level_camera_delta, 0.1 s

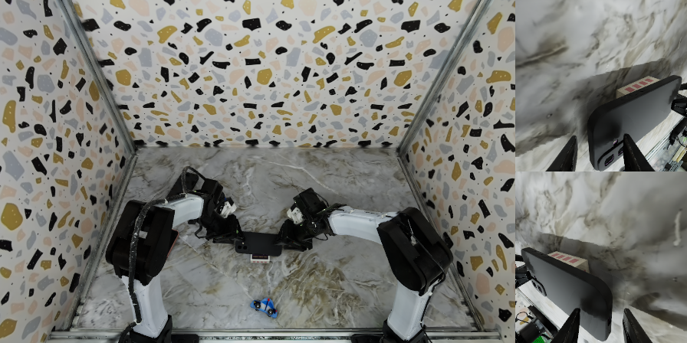R 90 855 428, -57 82 3, 81 57 -9, 39. L -57 853 444, 56 82 -5, 82 -57 -6, 39. Camera 889, 1 76 65, 100 -1 0

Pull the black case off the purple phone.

R500500500500500500501 L500502500500500500501
